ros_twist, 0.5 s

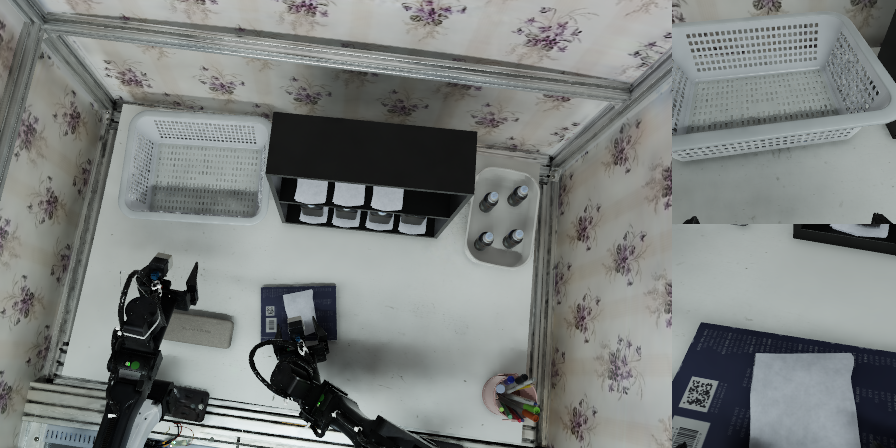R 228 31 52, 80 35 -49, 40 -92 0, 78. L 297 301 195, 91 0 -42, 0 -100 0, 75. Camera 157 -62 1481, 22 4 -97, 20 -98 1

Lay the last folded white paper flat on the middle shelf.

right_twist: {linear: {x: -0.001, y: 0.000, z: -0.011}, angular: {x: 0.00, y: 0.00, z: 0.00}}
right_gripper: {position: 0.079}
left_twist: {linear: {x: 0.000, y: 0.000, z: 0.000}, angular: {x: 0.00, y: 0.00, z: 0.00}}
left_gripper: {position: 0.074}
